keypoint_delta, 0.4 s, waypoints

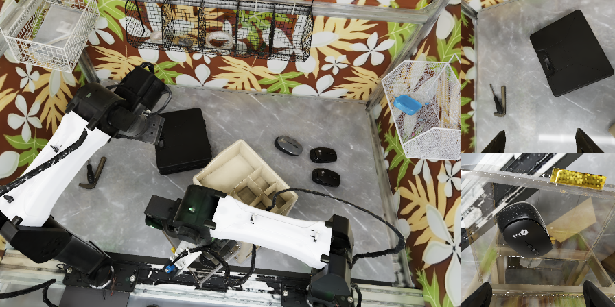R -33 695 183, 6 99 13, -73 -4 68, 80. L -209 583 426, -13 84 53, 96 23 -15, 66. Camera 887, 2 86 52, 100 -3 0

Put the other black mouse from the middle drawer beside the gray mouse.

R493577511529481464524517470 L500500500504502499496499501
